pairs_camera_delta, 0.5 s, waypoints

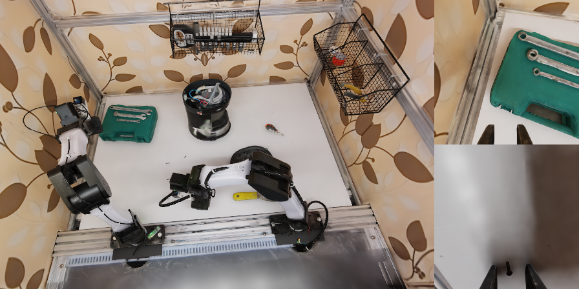R -56 234 960, 2 52 86, 14 -85 51, 25. L -507 -82 975, -17 -21 96, 97 -23 13, 19. Camera 956, -2 -52 -86

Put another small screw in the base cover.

R: position x=+0 y=+0 z=+0 rotation rx=+0.0 ry=-0.1 rz=-0.1 grip=-25 | L: position x=+0 y=+0 z=+0 grip=-1
